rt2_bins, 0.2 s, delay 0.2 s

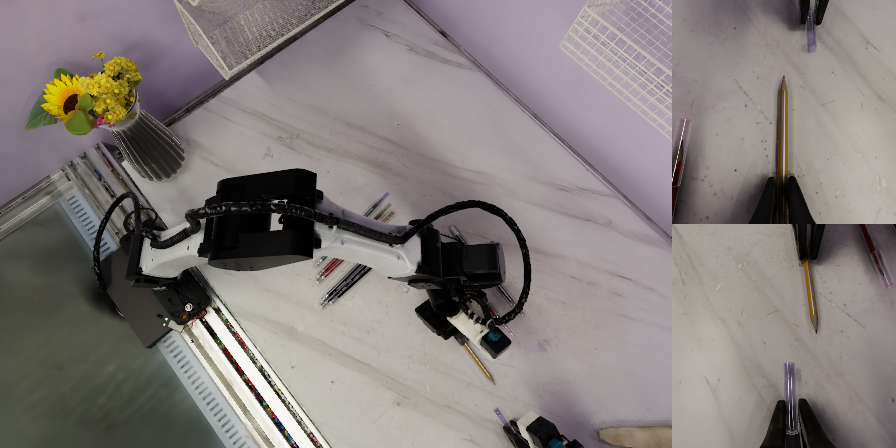R 287 -275 18, 7 72 -69, 99 -12 -2, 9. L 329 -116 14, -8 -68 -73, -100 10 2, 5. Camera 139 -3 779, 19 23 -96, 77 -64 0

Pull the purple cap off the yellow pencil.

0 128 128 128 128 128 128 255 128 128 128 128 128 128 255
